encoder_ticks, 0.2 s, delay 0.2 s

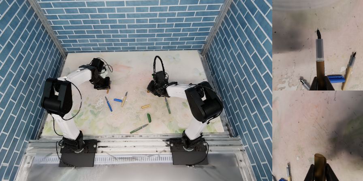R joints 26 97 48 -2 -4 55, 361 -119 54, 52 33 -79, -31 -79 -53, 16. L joints -15 105 72 -42 14 -17, 364 165 71, 17 -30 -94, -3 -95 30, 10. Camera -182 -33 898, 53 1 -85, -1 -100 -2
2346,3148,2590,2021,2007,2671,16,1879,3247,2873,1567,2207,1850,10

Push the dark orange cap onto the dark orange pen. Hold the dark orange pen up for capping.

2385,3145,2494,2382,2125,3003,0,1808,3295,2964,1501,2434,2116,0
